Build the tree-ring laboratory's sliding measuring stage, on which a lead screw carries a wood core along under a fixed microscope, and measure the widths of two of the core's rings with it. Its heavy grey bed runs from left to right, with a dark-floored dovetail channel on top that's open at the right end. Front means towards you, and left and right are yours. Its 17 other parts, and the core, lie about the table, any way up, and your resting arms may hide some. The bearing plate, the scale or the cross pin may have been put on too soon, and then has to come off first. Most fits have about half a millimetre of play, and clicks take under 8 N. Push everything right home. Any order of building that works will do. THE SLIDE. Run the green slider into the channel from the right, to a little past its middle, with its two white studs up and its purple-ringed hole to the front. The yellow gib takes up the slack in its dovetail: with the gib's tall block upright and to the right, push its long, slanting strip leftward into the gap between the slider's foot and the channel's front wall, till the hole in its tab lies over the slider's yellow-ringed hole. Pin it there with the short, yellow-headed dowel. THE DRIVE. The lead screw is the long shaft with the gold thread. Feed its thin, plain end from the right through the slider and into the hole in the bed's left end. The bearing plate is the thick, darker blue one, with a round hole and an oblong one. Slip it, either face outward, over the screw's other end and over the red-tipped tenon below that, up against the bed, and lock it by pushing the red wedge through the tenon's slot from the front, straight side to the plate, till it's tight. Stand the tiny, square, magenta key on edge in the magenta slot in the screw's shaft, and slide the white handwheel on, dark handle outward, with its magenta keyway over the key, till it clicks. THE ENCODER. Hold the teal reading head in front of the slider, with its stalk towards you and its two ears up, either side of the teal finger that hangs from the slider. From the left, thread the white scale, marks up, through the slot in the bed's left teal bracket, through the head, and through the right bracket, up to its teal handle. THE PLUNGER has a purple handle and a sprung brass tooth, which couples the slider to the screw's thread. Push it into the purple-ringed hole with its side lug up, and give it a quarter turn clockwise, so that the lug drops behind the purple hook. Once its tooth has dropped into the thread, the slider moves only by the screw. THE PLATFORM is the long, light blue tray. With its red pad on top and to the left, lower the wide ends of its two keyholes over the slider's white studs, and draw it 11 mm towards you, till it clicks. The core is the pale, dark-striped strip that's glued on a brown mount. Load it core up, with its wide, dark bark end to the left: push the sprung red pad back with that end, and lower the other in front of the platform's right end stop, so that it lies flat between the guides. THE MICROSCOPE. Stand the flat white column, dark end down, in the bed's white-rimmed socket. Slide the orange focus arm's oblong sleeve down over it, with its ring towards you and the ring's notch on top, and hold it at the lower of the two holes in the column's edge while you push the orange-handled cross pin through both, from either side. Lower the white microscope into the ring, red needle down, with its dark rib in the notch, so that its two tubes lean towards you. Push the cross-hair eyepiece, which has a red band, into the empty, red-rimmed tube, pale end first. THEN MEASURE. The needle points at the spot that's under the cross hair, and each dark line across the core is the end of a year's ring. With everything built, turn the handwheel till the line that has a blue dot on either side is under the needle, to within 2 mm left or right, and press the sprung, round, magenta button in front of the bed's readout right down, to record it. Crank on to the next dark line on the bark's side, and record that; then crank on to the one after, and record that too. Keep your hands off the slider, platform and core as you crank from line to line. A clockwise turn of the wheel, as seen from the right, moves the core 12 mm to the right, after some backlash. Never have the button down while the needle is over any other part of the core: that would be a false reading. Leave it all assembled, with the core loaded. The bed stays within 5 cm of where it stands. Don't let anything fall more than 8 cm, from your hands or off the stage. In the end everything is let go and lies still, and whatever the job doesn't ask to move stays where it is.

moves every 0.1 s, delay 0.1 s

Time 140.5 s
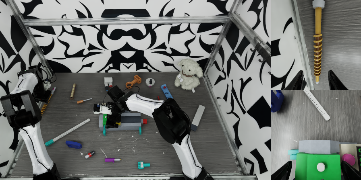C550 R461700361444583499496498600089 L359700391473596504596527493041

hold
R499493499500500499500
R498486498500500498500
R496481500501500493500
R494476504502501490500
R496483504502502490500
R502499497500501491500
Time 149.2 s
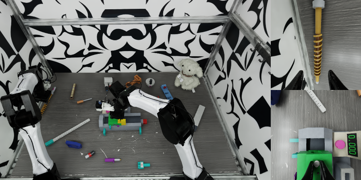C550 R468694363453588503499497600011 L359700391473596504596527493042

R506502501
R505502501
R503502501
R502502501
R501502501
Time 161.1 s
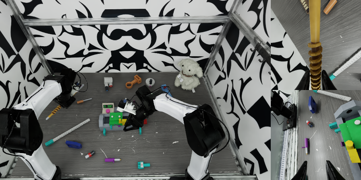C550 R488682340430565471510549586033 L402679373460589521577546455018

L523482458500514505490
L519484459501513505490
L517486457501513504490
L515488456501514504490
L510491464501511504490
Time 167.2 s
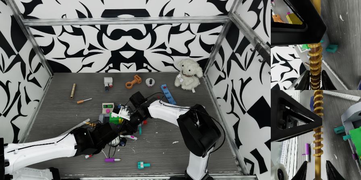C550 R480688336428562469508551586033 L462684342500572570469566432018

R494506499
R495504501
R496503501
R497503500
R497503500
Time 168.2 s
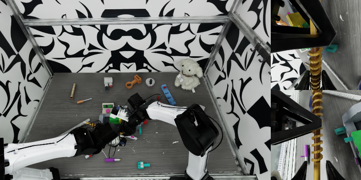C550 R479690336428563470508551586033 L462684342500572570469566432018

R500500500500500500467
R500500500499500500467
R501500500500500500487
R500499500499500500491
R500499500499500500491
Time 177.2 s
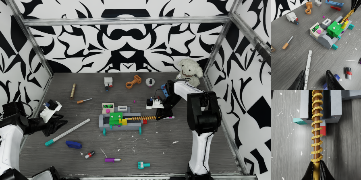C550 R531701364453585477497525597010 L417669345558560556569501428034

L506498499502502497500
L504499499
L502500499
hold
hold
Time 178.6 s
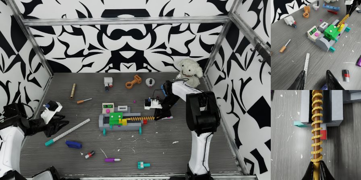C550 R529701364453585476496525597010 L419668344561556556568500426034

R482499502
R485499502
R486499502
R488499503
R487499503
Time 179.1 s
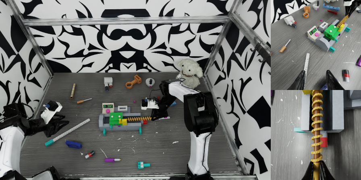C550 R524701364453585476496525597010 L419668344561556556568500426034

R487499503
R487499503
R487499503
R487499503
R490499503
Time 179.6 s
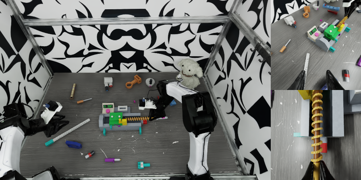C550 R521701363453585476497525597010 L419668344561556556568500426034

R492499503
R495499503
R495499503
R495499503
R495499503
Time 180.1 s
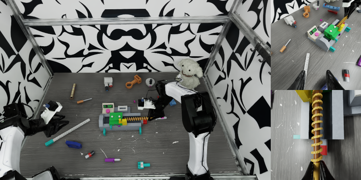C550 R520701363453585477497525597010 L419668344561556556568500426034

R496499503
R497499502
R498499501
hold
hold
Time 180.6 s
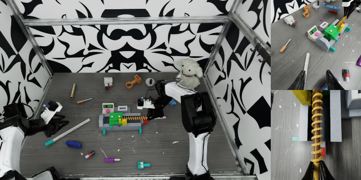C550 R519701364452585478497524597010 L419669344561556556568500427034

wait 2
R499500500
R498499500
R497499500
R496500500
R496500500
R497501500
R497501500
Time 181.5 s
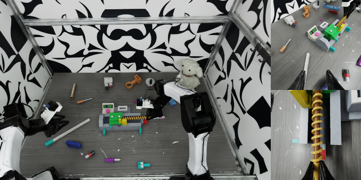C550 R517701364452585478496524597010 L419669344561556556568500427034

R497501500
R495501500
R494501500
R494501500
R494500500
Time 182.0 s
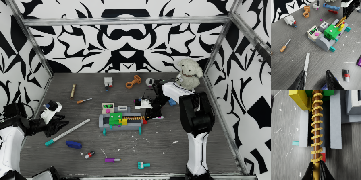C550 R516701364452585478496524597010 L419669344561556556568500427034

R496500500
R498500500
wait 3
R496500500
R492499500
R488499499500500501491
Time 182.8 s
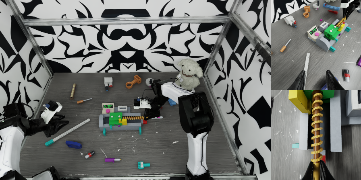C550 R514701364452585478497524597010 L419668344561556556568500427034

R485499500
R483499499
R482499500
R482499499
R482499500
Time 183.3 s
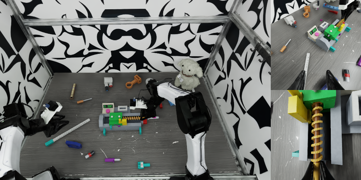C550 R508701364452585478497524597010 L419668344561556556568500427034

R483499500
R484499500
R487499500
R490499500
R492499500
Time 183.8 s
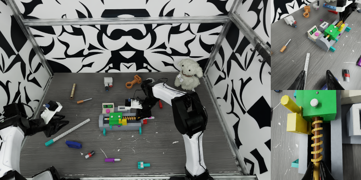C550 R503701363452585478497524597010 L419668344561556556568500427034

R493499500
R493499501
R493499501
R493499501
R493499501
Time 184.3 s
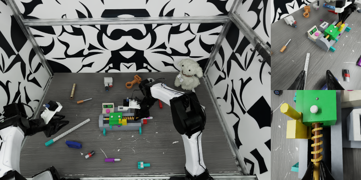C550 R500701363452585477497524597010 L419668344561556556568500427034

R491499501
R490499501
R490499501
R491499501
R494499501
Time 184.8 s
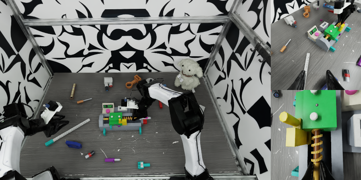C550 R497701363452585477498525597010 L419668344561556556568500427034

R495499501
R495499501
R495499501
R495499501
R495499501
R495499502
R496499501
R496499500
R496499500
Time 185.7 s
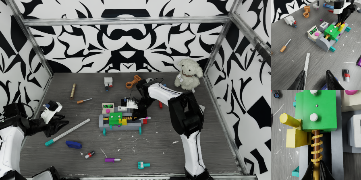C550 R497701363453585477498525597010 L419668344561556556568500427034

R496499501
R496499501
R496499500
R497499501
R497500500
R497500501
R497500500
R497500501
R499501501495500502491
R501502502490500502491
R502502502488500502491
R502502500484501502491
R502501499481502502491
R502501498478502501491
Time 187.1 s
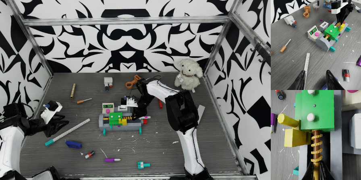C550 R497701364454582467496536593010 L419668344561556556568500427034

R502501498477502502491
R502501498483502502491
R502501499490502502491
R502500499495502502491
R502500500497502502491
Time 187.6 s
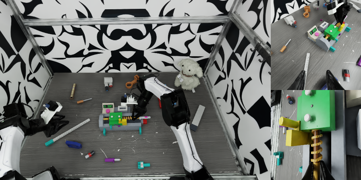C550 R497701363454574451497553584010 L419668344561556556568500427034

R501501501497502502491
R501500501497502502491
R501500501497502502491
R502501501498502502491
R501501501498502502491
R501501501498502502491
R501501501498502502491
R501500501498502502491
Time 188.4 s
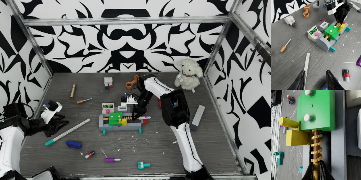C550 R497701363454574451497554584010 L419668344561556556568500427034

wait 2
R499500499500500500491
R497500497501498499491
R498500497
R498500497
R498500498501499499514
R498500497501498499514
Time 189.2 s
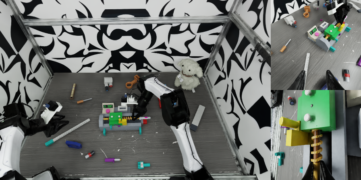C550 R497701363453573450497555583011 L419668344561556556568500427034

R498500497500498499512
R498499495
R498498495
R499498495
R499498496
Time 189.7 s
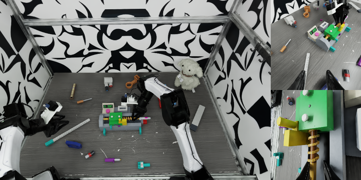C550 R497701364453573451497555584023 L419668344561556556568500427034

R499498497
R499498497
R499498497
R499498497
R499498497
R499498497
R499498497
R499498497
R499498497
R499498497
R499498497
R499498497
R503492500 L503508498496504506500
R507486503499501500500 L506516496493508512500
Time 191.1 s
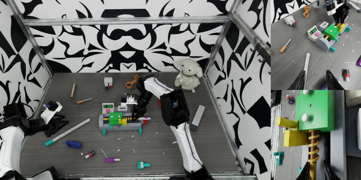C550 R497701363454573450497555584023 L419668344561557556568500426034

R511479502 L507523494491512517500
R515474501 L504527492490513520500
R521472502500503501500 L500527490491514522500
R528471503501505501500 L499526489491515522500
R539469505504507500500 L497524488492515523500
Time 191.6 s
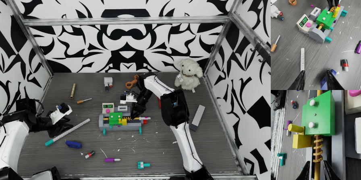C550 R496697364451571450495555583023 L423675342556572540554504416034

R547465508506510500500 L496523487492516523500
R553462511509512501500 L494520488492515521500
R555463512510513501500 L493518489493514520500
R551469509510512500500 L493515490494512517500
R551472506510512500500 L493513490494512516500
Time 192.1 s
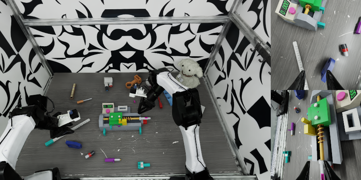C550 R507686367440570461503550586023 L423681339544587523535507407034

R552474502510513500500 L493512490494512516500
R552475500510513500500 L493511491495512515500
R554474498512514499500 L493513490495512515500
R554474496513515499500 L492513490494513516500
R549478493512513499500 L493513491494512515500
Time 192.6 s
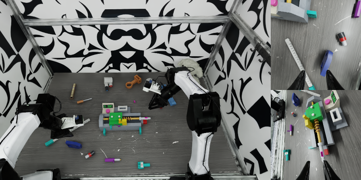C550 R521676368431570479515542590023 L423684336531594513519508402034

R550480491512514499500 L493515490495512514500
R550483488512515499500 L493518489496511514500
R545488487510514498500 L494518489496510512500
R546488484512515497500 L494521488495509512500
R546488481514516497500 L493522488495509512500
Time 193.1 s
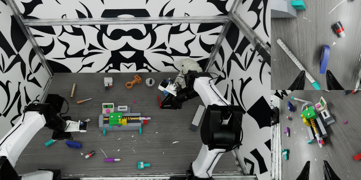C550 R535669365426567501530531590023 L422688334519598507504506400034

R539493482511514496500 L494519490496507510500
R541494480512516496500 L494519490496507510500
R540497478513516496500 L494519490496507510500
R533502479509513496500 L494517491496506508500
R532502481510514495500 L493517491496506508500
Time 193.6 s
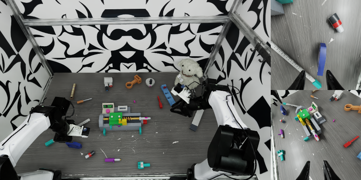C550 R546665357427564524545519587023 L422692332510599504494504400034

R528505482510513494500 L493516492497506508500
R528509478509514494500 L494516490496507508500
R525506484507512494500 L495514491496505507500
R522507488506510494500 L495511493497503506500
R519510489504509494500 L495509493497502504500
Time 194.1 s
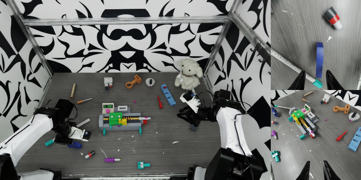C550 R552664351431560540556509582023 L422695331504600502488503401034

R520513487503510494500 L495509493497502504500
R518511487504510494500 L495509493497501503500
R518510489504509494500 L495509493497501503500
R517510489503509494500 L496507494497501502500
R517511490503509494500 L498504497
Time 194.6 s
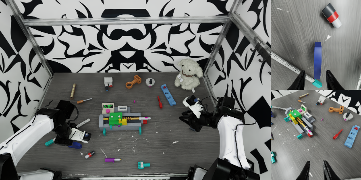C550 R555665348434557548561504579023 L421696330502600501487501401034

R516511490502508494500 L499502499
R515510492501507495500
R513509495500506495500
R512509495499505495500
R511510495498505495500
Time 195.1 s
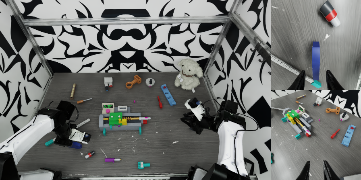C550 R556666347436555553564501577023 L420697330501600500486500401034

R512510494498505494500
R510509495498505495500
R508507496498503495500
R505506498498502497500
R503504499
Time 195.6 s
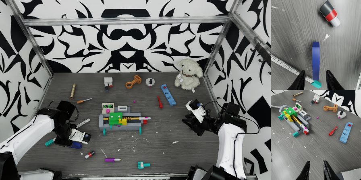C550 R559667345439558555567499574023 L420697330501600500486500401034

R501503499
hold
hold
hold
hold
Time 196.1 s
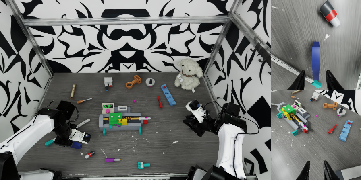C550 R559668345441559555567499574023 L420697330501600500486500401034

L500509500
L499517500
L499520501
L500518504
L501513507
L501511507503500498500
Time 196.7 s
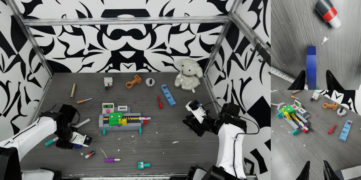C550 R559668345441559555567499574023 L420703328500600497485498401034

L501509506
L500506505
L501506504
L501507503
L501509502
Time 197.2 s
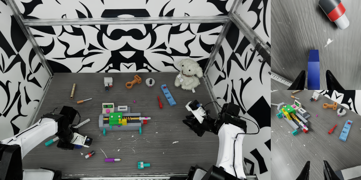C550 R559668345441559555567499574023 L420707329500600499485499401034

L501507502
L501503503
L502500504
L502499503
L501500502
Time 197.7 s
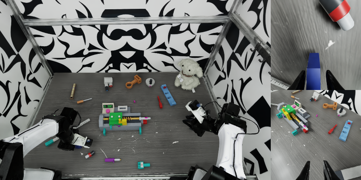C550 R559668345441559555567499574023 L420709329500600499485500401034

L501499502
L501499501
hold
hold
L501499501500500500466
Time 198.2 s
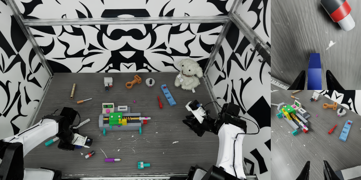C550 R559668345441559555567499574023 L420709329501600500485500401034

L500499501500500500466
L500499501500500500486
L500499501500500500487
L500499501500500500487
L500499501500500500487
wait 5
L501486501
L502474501501500501490
L504461503505498502490
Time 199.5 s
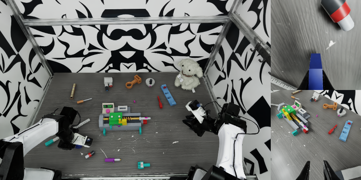C550 R559668345441559555567499574023 L420708330502600499485499401014

L506455502509496504490
L504467497507495505490
R495499502494501502513 L503468496509492505490
R489499504488501505513 L502467496511489506490
R489499505487502505507 L502467498512489505490
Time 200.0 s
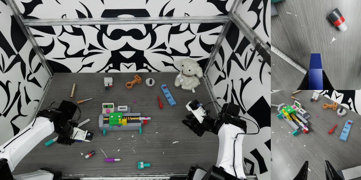C550 R558668345440559554568502574032 L424693332500600510487510401014

R490499507484503505500 L502461500516487504490
R491499508482505505500 L501460499517485503490
R493499507484505503500 L500467499515487502490
R491500507482506503500 L504473505517485500490
R489500507479507503500 L508481509519484498490
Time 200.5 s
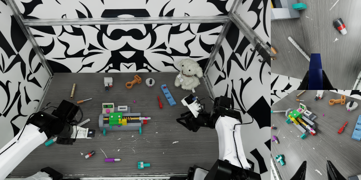C550 R552668347434562543567522571035 L428679331498596527497527404014

R485501508476508503500 L518491516522483495490
R484502508475509502500 L525497523524482492490
R483503507474510501500 L529503525525480488490
R483503507474510500500 L532504526525480486490
R482503507474511499500 L534501524525481482490
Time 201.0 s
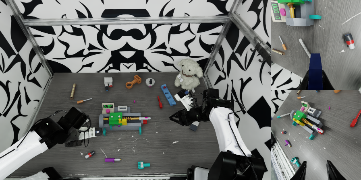C550 R544668348432568528569545557035 L436679333499590544510544411014

R482504507474511497500 L535498523525481480490
R481505506474512496500 L536496519524481477490
R480505506474512495500 L536494516523482475490
R479506504475512493500 L535493512522483473490
R478506503475513492500 L533491509520483472490
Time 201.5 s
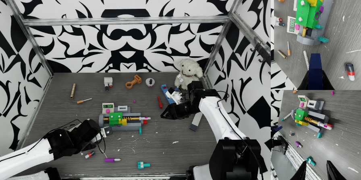C550 R534668350434574511573560533035 L450682335508578562531557424014

R477507502476513491500 L533490506519484470490
R477508502476514490500 L533489505517484469490
R477509501478514488500 L537492507515485468490
R477509501479514487500 L542495511514485468490
R485507502485511489500 L533493512512487473490
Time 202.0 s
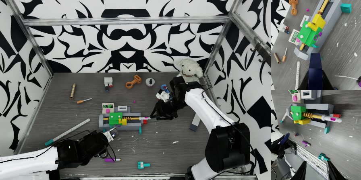C550 R522670348440580494580560505035 L463685333521565573553555435014

R485507501486512489500 L535494512511488472490
R483508500486512487500 L537494511511489470490
R484507500488510488500 L533495509510490474490
R479509498487510487500 L533499505509491472490
R479511497486512485500 L535496504509490469490
